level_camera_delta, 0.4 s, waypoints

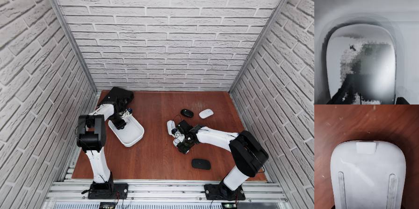R 176 864 359, -11 99 10, 73 1 69, 56. L -250 855 518, 2 99 14, 65 9 -75, 63. Camera 881, 1 77 63, 100 -1 0

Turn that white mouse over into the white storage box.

R487416504494507535493 L521396493508491483520
